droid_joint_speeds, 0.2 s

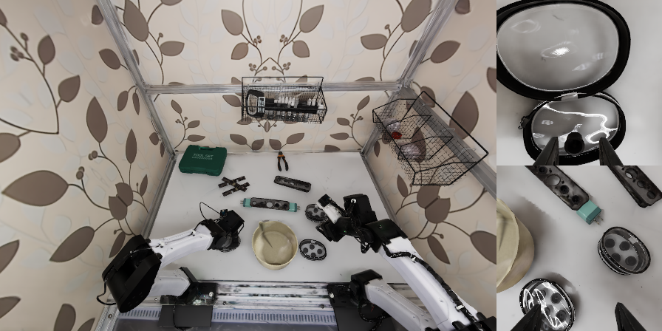R joints 15 49 39 -46 -13 -18, 211 -205 149, 48 36 -80, 60 -80 -1, 60. L joints -43 74 33 -35 -10 -46, 189 170 38, 30 -4 -95, 8 -100 6, 34. Camera -145 48 887, 66 4 -75, 1 -100 -4

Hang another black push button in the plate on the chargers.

[0.00, 0.00, 0.00, 0.00, 0.00, 0.00, 0.36, 0.01, 0.11, 0.02, -0.04, 0.02, 0.00, 0.63]
